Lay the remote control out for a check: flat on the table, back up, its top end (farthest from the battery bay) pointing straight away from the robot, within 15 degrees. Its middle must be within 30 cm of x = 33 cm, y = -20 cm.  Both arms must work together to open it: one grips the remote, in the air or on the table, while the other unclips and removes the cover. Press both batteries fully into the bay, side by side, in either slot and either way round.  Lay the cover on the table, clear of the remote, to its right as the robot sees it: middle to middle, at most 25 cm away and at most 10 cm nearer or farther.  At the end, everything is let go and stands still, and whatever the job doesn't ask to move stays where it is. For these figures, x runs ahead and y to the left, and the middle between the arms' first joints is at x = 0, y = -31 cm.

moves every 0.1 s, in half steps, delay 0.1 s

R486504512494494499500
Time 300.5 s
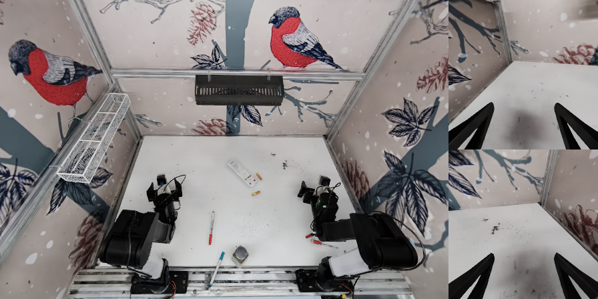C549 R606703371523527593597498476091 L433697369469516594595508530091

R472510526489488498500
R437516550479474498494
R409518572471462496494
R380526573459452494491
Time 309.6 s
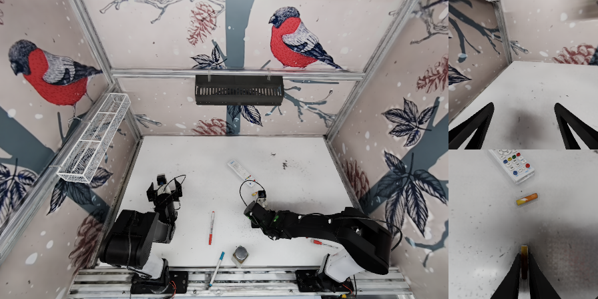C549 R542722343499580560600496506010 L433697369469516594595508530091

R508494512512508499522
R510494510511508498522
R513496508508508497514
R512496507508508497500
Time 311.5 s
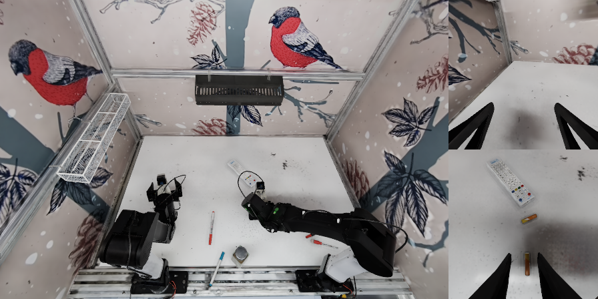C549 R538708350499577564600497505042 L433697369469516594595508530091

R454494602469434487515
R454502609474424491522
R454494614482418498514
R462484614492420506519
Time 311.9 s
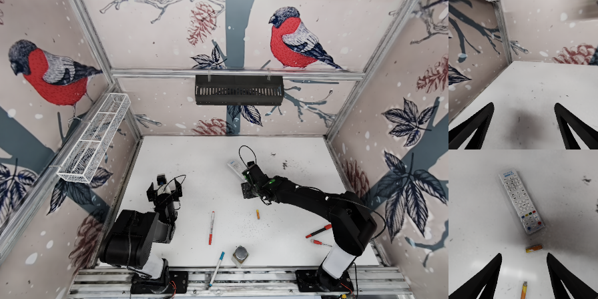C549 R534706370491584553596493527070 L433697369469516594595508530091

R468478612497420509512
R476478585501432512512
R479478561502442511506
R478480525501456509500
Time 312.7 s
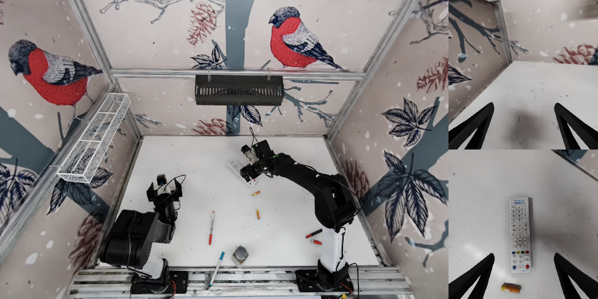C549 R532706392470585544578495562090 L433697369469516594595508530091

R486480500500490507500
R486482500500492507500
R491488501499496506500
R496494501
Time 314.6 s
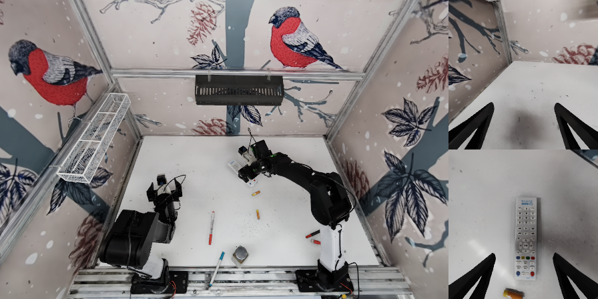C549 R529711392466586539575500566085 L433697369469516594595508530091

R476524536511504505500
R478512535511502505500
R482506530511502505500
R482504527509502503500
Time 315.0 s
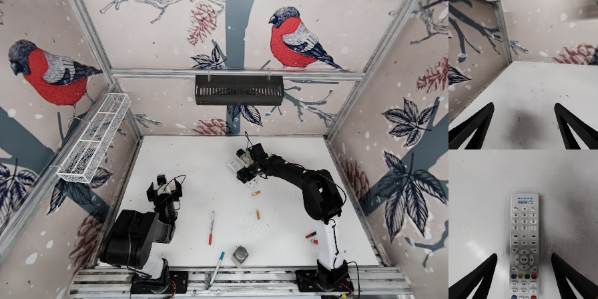C549 R527719395467586539576500565082 L433697369469516594595508530091

R486500519509502503500
R488500518508502502500
R487500516507502503500
R487506516507502503500
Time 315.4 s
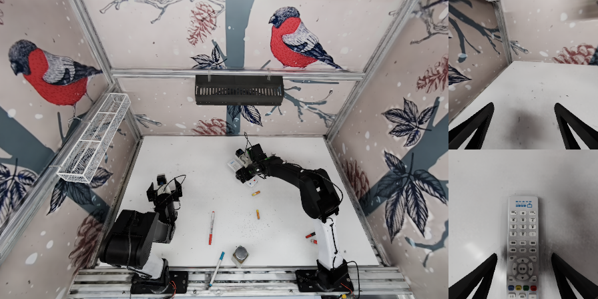C549 R527720397466585540576499565082 L433697369469516594595508530091

R486510515507502503500
R487506513507502503500
R488498511507502503500
R490494510506502501500
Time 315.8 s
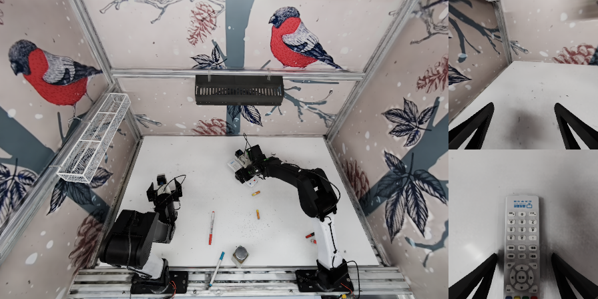C549 R526723398466585540576499565082 L433697369469516594595508530091

R490494507
R490494507
R490494507
R489494505
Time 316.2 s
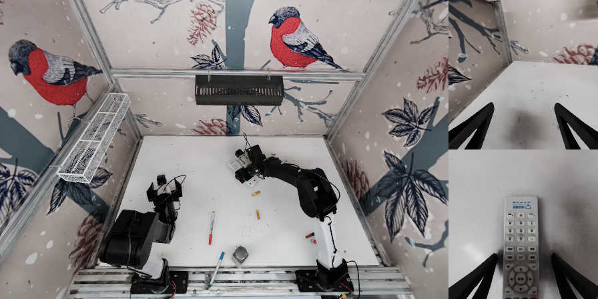C549 R526723398467585541576499564082 L433697369469516594595508530091

R491494504
R494496502
R498498504
R499498503
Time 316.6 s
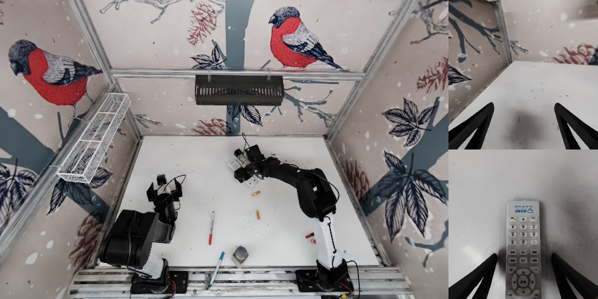C549 R525722399466584542576498564082 L433697369469516594595508530091

hold
hold
hold
R502500499500500500460
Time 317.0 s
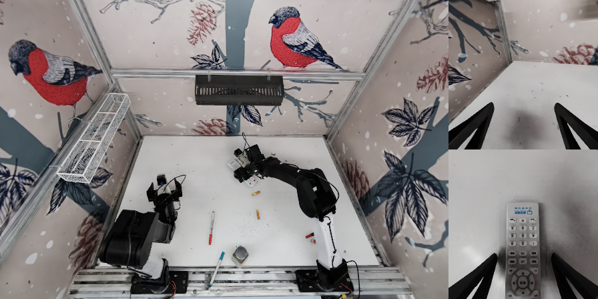C549 R525722399466584543577498564082 L433697369469516594595508530091

R502500499500500500460
R502500499500500500460
R502502499500500500460
R502502499500500500460
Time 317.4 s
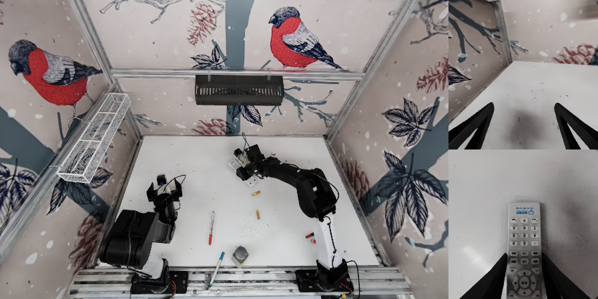C549 R524722399466584543577498564049 L433697369469516594595508530091

R502502499500500500460
R502482499 L514498510498506501500
R501462502 L528498520497512502500
R502428499497500502490 L554496536493524505500
R501394497496502505490 L576488550490536507500
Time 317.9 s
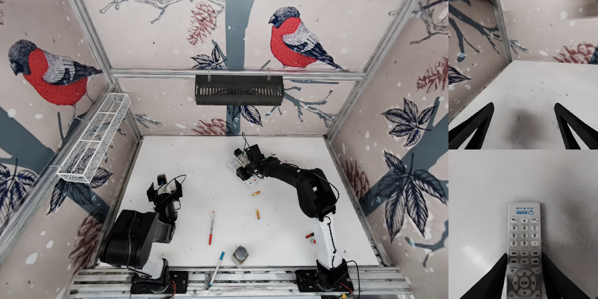C549 R525721399467584542577498564049 L434697370471517594596508528091

R508384480484514519490 L602486556487548509500
R517382457468526531490 L618488555484554511500
R522398436453536544490 L629484547484558511500
R526412431446544552490 L636478540485560513500
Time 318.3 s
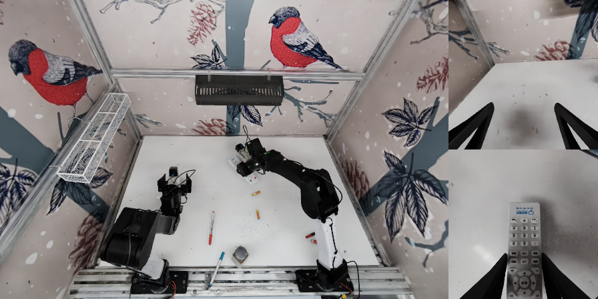C549 R525712397465586537581509558049 L449696378491522597599512507091

R523424428438548555490 L637472527486562512500
R521440418432548554490 L638468517486562512500
R515446409427546553490 L636462504488562511500
R513446406424546552490 L636456494488564511500
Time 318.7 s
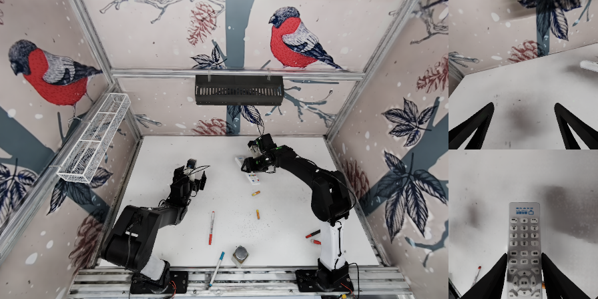C549 R529704390453585525587540529049 L469693384518529594596515477091

R512438407424546552490 L635452480490564510500
R511434410423546550490 L633448472491564508500
R509434411422544549490 L630444457491564508500
R508436412421544547490 L626442447492564506500
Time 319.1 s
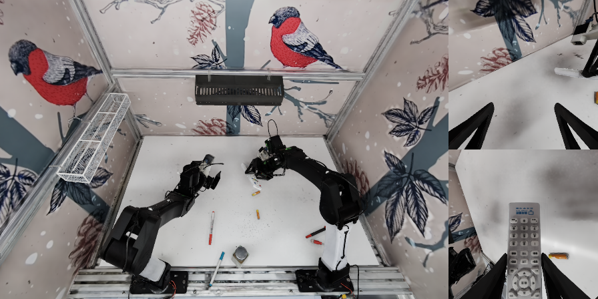C549 R532701379440580510579560489049 L489687383544536582584517448091

R509440411418542547490 L620434437493564505500
R509442411415540546490 L612430430495564503500
R509440414415540546490 L604426419495564503500
R510438416414538544490 L599424411494562502500
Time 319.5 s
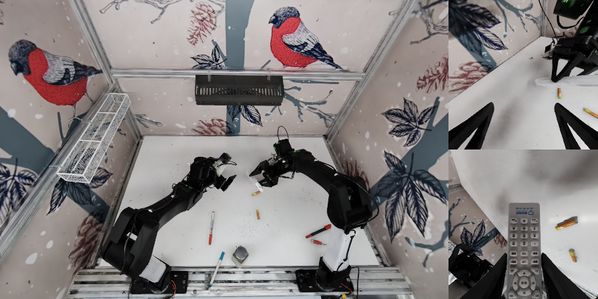C549 R535697370428569498560561448049 L508680375565540564564515425091

R509434418412536546490 L591420399496562501500
R509430421412534546490 L582418393494562499500
R511428424414530544490 L569422395496558498500
R511428427414528544490 L556424398496552498500
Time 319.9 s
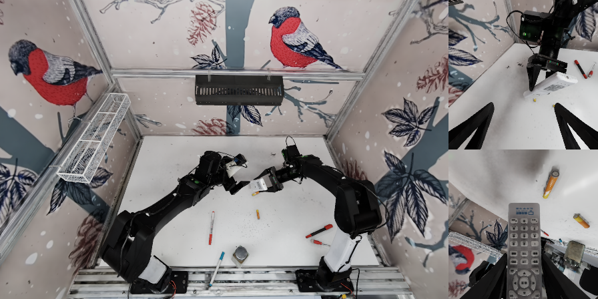C549 R537693361417555491537542417049 L522670363581542541540512409091

R509432438428522540490 L540436410498544497500
R506438445439516535490 L529442422498536497500
R502446460460508527490 L516454445499526496500
R498452470476504521490 L508462463502518496500
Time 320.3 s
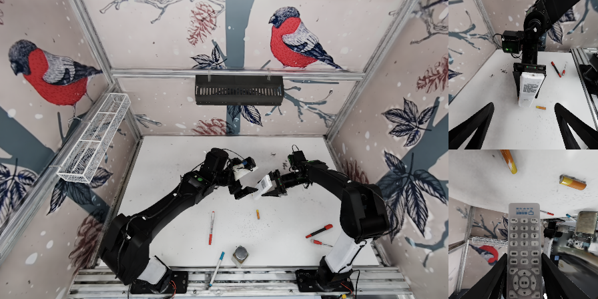C549 R539689355410541487521517404049 L529664353587543524522509403091

R499460474485500517490 L502466474504512495500
R500462476489500515490 L502466479504510495500
R500464476491498516490 L502464482505508494500
R500466478493498515490 L503464483505508494500
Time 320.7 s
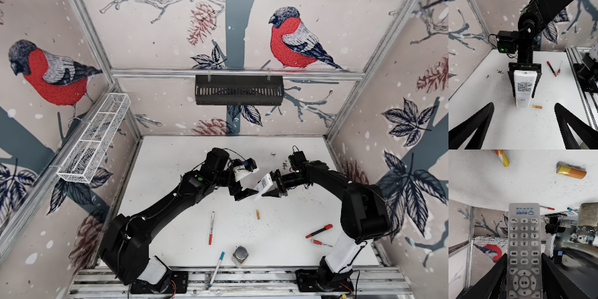C549 R539687354408538487519512403049 L529664351587544521519508402091

R501470480495498513490 L503466486505506494500
R500480483494498509490 L503474491504504495500
R499490488495500506490 L501490494
R499498496
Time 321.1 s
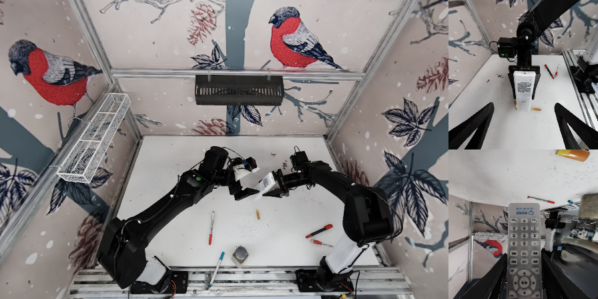C549 R539683352406532486519511402049 L530659349589541519517510402091

L501506502
L501506502
L499504503
L499504503
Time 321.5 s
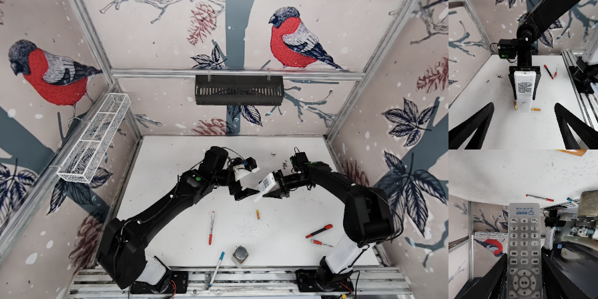C549 R539683351406531485519510402049 L530659348589541519516510402091

L499504503
L499504503
L499504503
L499504503
L499504503
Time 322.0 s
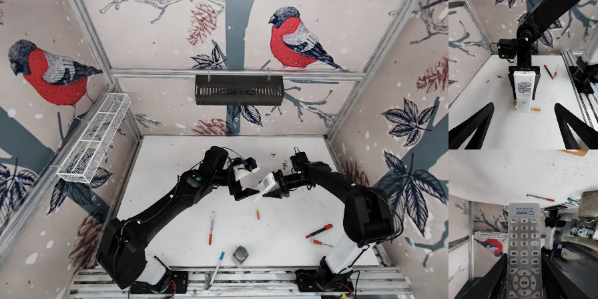C549 R539683352406531486519510402049 L530659348589541519516510402091

L499504503
L521506505501500502492
L543508509501500502492
L558510514501500502484
L558512518500496500488
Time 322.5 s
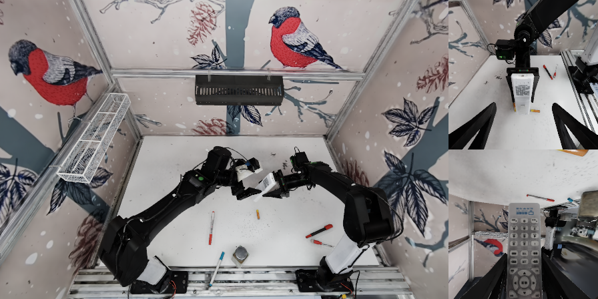C549 R539683352406531486518511402049 L533660348589541517514510402081

L549508522502494499493
L540500523503492498500
L532494522505494497500
L525496519505494497493
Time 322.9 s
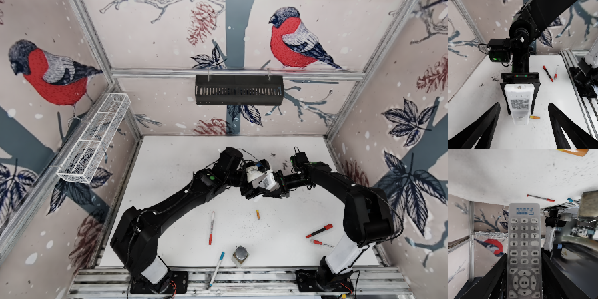C549 R539683352406531486518511402049 L541662349589543516513509401072

L523498516503494498493
L523500516503494498500
L524500517503496498500
L524502517503496498500
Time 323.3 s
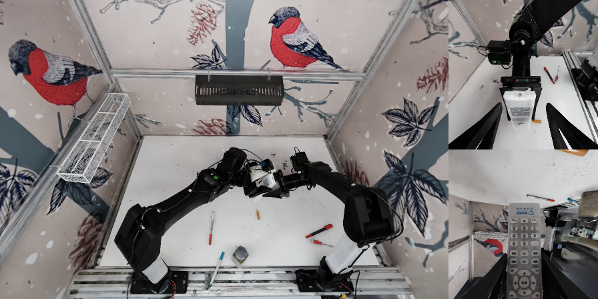C549 R539683352406531486518511402049 L544663350589543517514510401066

L523502516502496496500
L518500512502496496500
L512496511502496496500
L509494513503494498500
